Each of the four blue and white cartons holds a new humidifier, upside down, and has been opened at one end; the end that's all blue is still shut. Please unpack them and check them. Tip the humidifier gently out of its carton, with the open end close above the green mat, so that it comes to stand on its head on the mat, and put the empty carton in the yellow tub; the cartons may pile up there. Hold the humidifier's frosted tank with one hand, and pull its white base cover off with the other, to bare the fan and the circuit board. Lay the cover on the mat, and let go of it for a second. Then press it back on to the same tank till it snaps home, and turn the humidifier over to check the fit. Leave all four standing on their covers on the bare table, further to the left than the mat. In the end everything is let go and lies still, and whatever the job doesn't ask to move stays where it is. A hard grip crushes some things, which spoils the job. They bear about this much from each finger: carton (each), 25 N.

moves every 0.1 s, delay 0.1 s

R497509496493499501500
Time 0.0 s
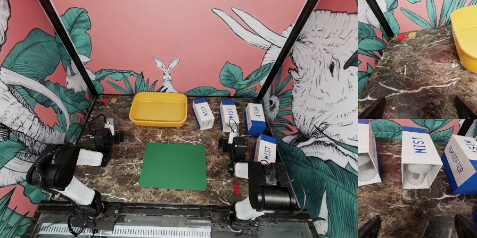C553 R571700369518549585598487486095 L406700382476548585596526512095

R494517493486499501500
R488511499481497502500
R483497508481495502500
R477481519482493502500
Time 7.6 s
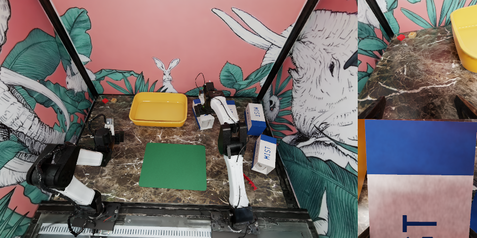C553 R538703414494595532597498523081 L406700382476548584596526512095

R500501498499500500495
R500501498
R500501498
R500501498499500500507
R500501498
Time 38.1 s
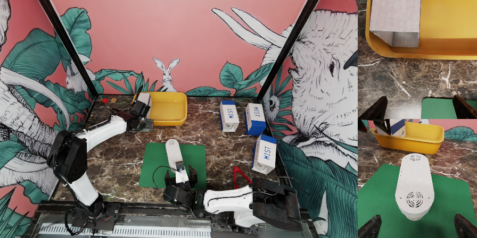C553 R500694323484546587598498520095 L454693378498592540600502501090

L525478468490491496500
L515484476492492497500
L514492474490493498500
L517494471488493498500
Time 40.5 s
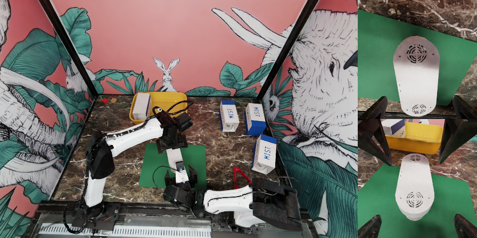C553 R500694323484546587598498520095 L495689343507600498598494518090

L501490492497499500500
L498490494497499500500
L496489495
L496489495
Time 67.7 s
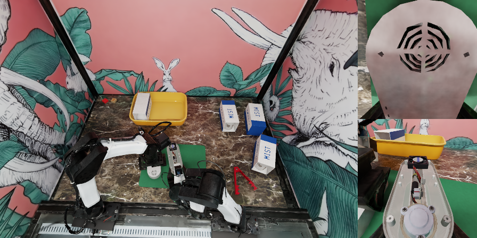C553 R497710332483526595598499518061 L468717333499599489599503516086

hold
L500500500500500500460
L500500500500500500460
L500500500500500500460
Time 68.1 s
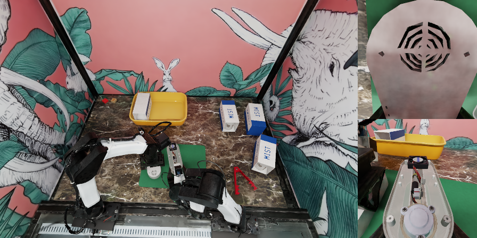C553 R497710332483526595598499518061 L468717333499599489599503516070

L500500500500500500460
L500500500500500500460
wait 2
L498500499
L496500497499500502490
L492494494497500503490
L488487491495500505490
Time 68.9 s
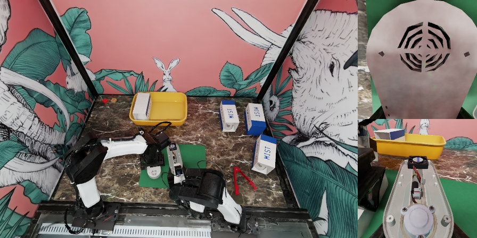C553 R497710332483526595598499518061 L468716332498599489599504516070

L489469493496500505490
L493452496497500503490
L500438503500499500490
L503431506502498498490
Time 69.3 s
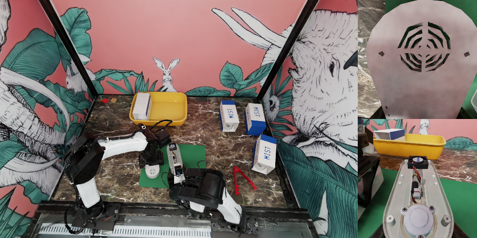C553 R497710332483526595598499518061 L467709332495599485598508516070

L512443506502498498490
L519458503501498500490
L527478500
L534495498497498504490
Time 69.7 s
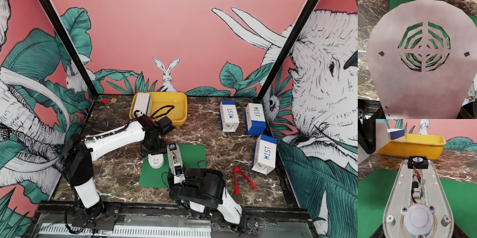C553 R497710332483526595598499518061 L475690337501600491599501517070

L525505497496498505490
L526505500498498503490
L529500503
L534498505501498499490
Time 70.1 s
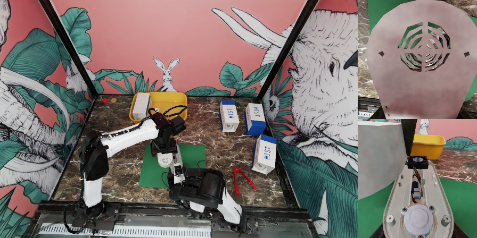C553 R497710332483526595598499518061 L487690338498599489599504516070

L533503503
L523508499500498500490
L515509498
L508511497
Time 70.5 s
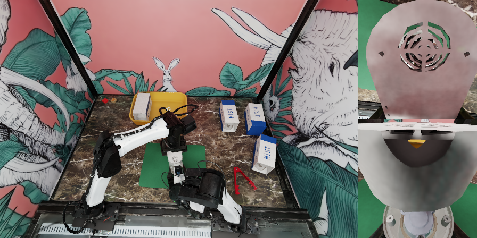C553 R497710332483526595598499518061 L496691340500599490599502515070

L504512496
L503513495
L502513496
L501512496
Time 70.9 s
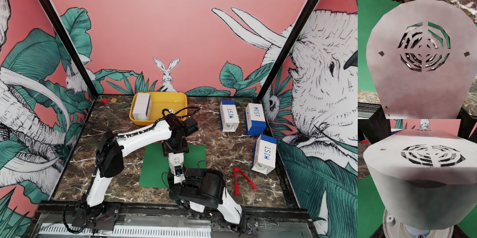C553 R497710332483526595598499518061 L497694339499599489599502516070

L501511498
L500513497
L500513497500499501490
L500511498
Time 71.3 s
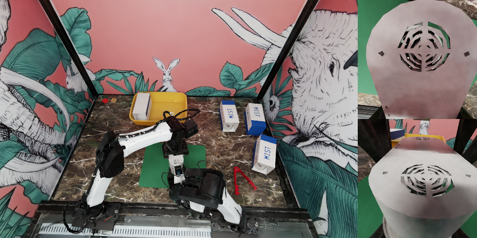C553 R497710332483526595598499518061 L497696338499599489599503516070

L501508498
L500508498
L500506498
L499506498
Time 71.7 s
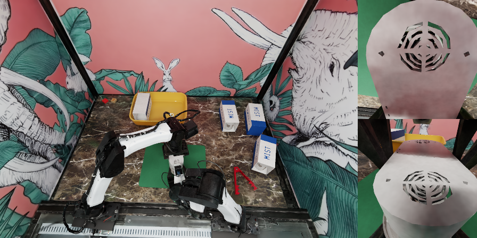C553 R497710332483526595598499518061 L497697338499599489599502516070

L499506497
L499505498
L500502499
hold
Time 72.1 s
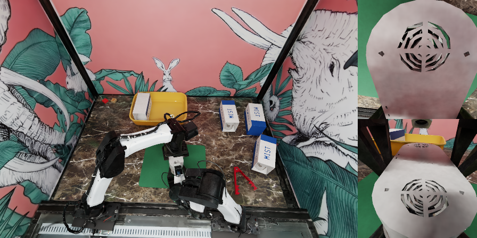C553 R497710332483526595598499518061 L497699338499599489599503516070

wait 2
L499500500
L498500499500498500490
L498500499
L498500499
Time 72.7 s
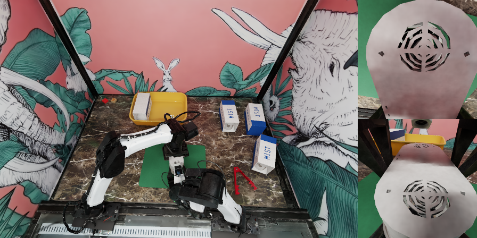C553 R497710332483526595598499518061 L497699337498599489598503517070

L499498501
L500496502
L500496502
L500496502
L501496502
L501496502
L501496501
L501496501
L501497501
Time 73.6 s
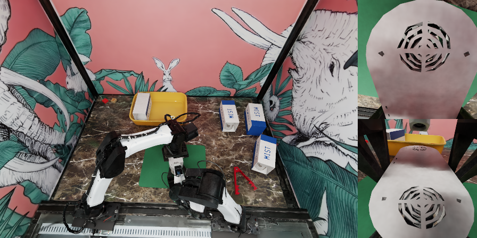C553 R497710332483526595598499518061 L497700337498599489598504518070

L500497500
L500498500
L500498500
hold
hold
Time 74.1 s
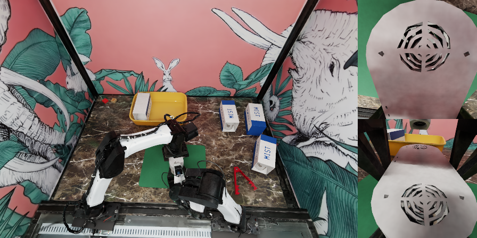C553 R497710332483526595598499518061 L497699337499599489598503518070

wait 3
L499501499
L498502498
L498504498
L499506498
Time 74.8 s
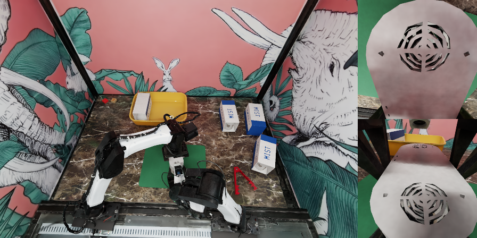C553 R497710332483526595598499518061 L497699337499599489598503518070

L498513498499500502490
L497519497498500503490
L494523496497500505490
L492528495496500507490
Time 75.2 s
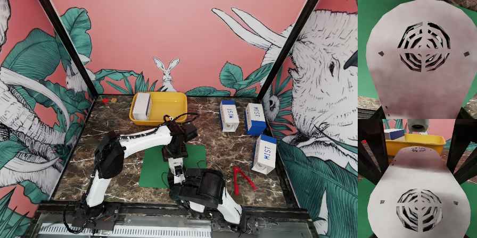C553 R497710332483526595598499518061 L496701336499599489598503518070

L490531493495500509490
L487534491494500510490
L485538490493500512490
L483543489492501513490
L481545487491501514490
L479549486490501515490
L480548486490501515490
L480548486490501515490
L485536490493500511490
L491523494495500507490
L494516496497500505490
L498508498498500503490
L497508498498500503490
L497509498498500503490
L497509498498500503490
L497509498498500503490
L497509498498500503490
L497509498498500503490
L497509498498500503490
L497508498498500503490
L497508498498500503490
L497508498498500503490
L498508498498500503490
L496505497498500503526
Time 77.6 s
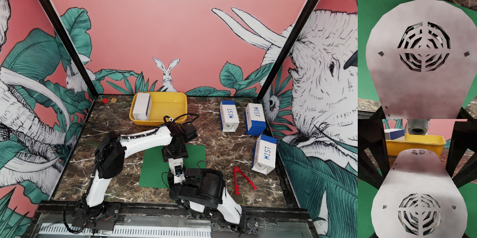C553 R497710332483526595598499518061 L496702337499599489598503519070

L494503496498500503526
R502503499499500498490 L493493495498501503523
R503506499498500496490 L495480496
R503502499498500496490 L504465502501502494500
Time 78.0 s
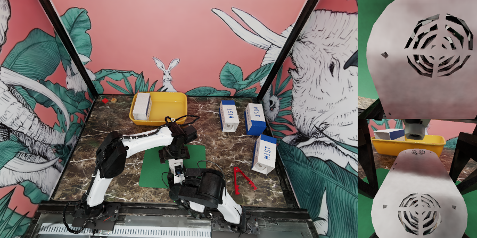C553 R497710332483526595598499518061 L494703335495599487598508519094

R502497499498500497490 L514453509504503487500
R502494499498500498490 L519448512506504483500
R498481500498500507490 L503448513506504479500
R495468501498500516490 L486448513506504475500
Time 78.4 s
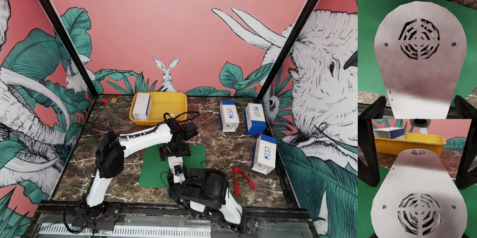C553 R498710332484527595598496518061 L497697336500599487599502517094

R493466503498500524490 L472452513506504472500
R487467505498500533490 L470456514507504469500
R481471504499499532490 L488466512507505475500
R477469503499498536490 L493471512508505474500
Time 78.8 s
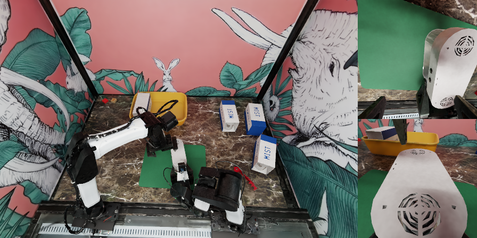C553 R502707333487531594599501514061 L483687339519597488597483518094

R474463504500498541490 L493472514509504473500
R473458506500498546490 L486474512508504471500
R472456507501498548490 L486467517510503469500
R472454507501498549490 L495466518512504467500
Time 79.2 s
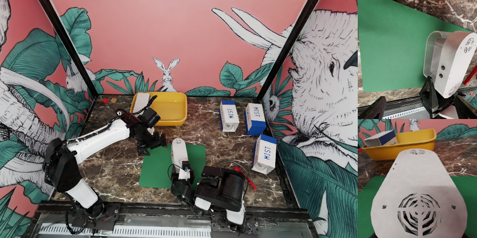C553 R501707334484532593598519510061 L475685341537592489592465520094

R471452507501498550490 L501470516513505467500
R471449508502498551490 L505473515513506467500
R470447508502498552490 L508472515514506466500
R470446508502498552490 L509469516515506465500
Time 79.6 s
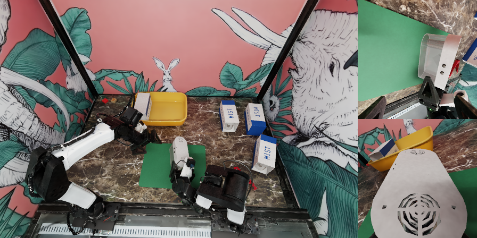C553 R500704335480531593590543505061 L470683344559581492580444521094

R469444508503498552490 L509467517516506465500
R469443509504498552490 L509465517517506465500
R469443509504498552490 L508463517518506465500
R470443508504497552490 L507462516518506465500
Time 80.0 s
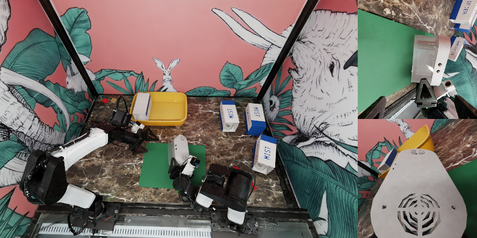C553 R498701337477529593575566499061 L469683347578563495562424520094

R471442508504497552490 L505460516519505465500
R471441508504497552490 L503464514517504466500
R472440508504497552490 L501470512515504468500
R472439507504497552490 L502471509514505476500
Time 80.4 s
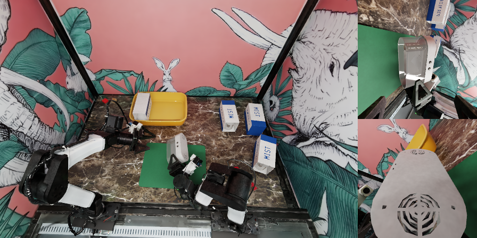C553 R496698339473525593555583494061 L468682350592539499539409516094

R473438507504497553490 L504471508514505484500
R475442505506497545490 L505468506514505489500
R476442505506497543490 L503473504513504492500
R477443504506496542490 L502477503511503494500
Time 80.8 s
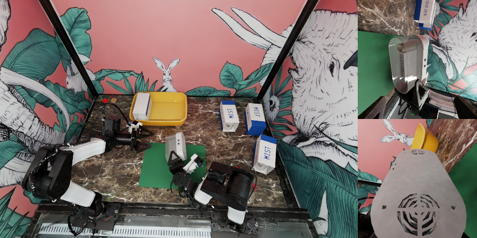C553 R494694341471521594532594489061 L469680351596528499527405513094

R477444504506496541490 L502479503510502495500
R478443505507496541490 L501482503509502496500
R477442505507496540490 L500484503508501497500
R478442505507496540490 L500488502506500498500
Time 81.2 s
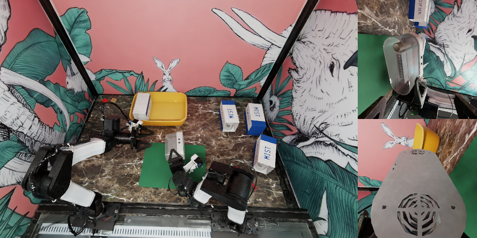C553 R493692342471517594515598487061 L469678352597524498524403509094

R479445503508496535490 L500491502505500499500
R481448501508495530490 L500495501
R482450500509495526490
R482452500509495524490
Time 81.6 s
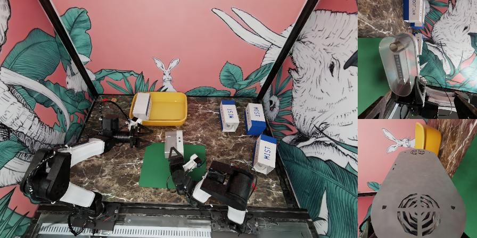C553 R492690343471515594502599485061 L469675352597522499523403504094

R482452500509495523490
R482452500509495522490
R484456499508495520490
R489464499507496517490
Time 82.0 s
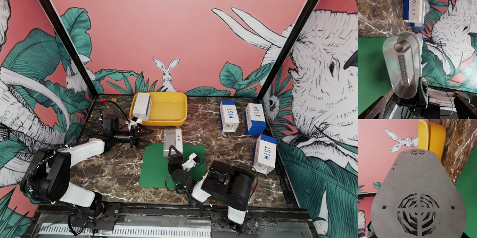C553 R490685344469510595495599488061 L469675352597522499522403504094

R493476498505497511490
R496487498503498507490
R497493498502498504490
R498496498
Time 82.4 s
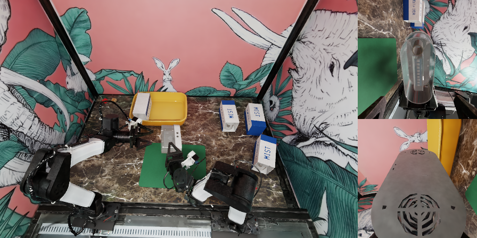C553 R489678344467502594484598492061 L469675352597523499523403503094

R499498499
hold
R500502500
R500502500
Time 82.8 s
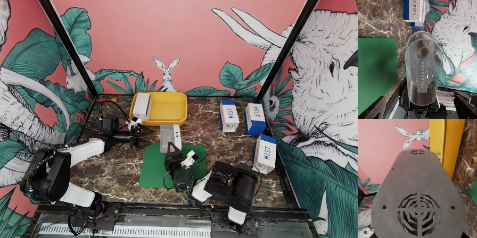C553 R488677344465500594481598493061 L469675352597523499523403504094

R500502500
R501502500
R501502500
R501502500
R501502500
R501502500
R501502500
R501502500
R501502500
R501502500 L509501500
R501502500 L518503500
R501502500 L528504501
L532506501499500500500
L529510503
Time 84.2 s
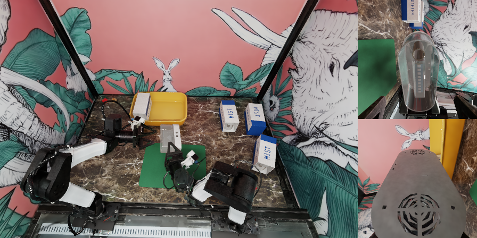C553 R488677344465500594482598493061 L474674352597523499523403501094

L519509504497497501500
L516507505498497500500
L515505505
L516507504
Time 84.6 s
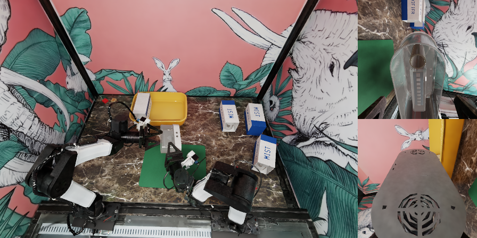C553 R488678344465501594482598493061 L480676352597524500524403502094

L515507503
L513506503
L513505503
L513505502
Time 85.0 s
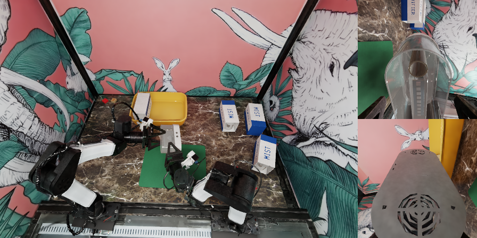C553 R488678344465501594482598493061 L483676353597524500524403503094

L513506502
L510506501
L507506501
L505505501
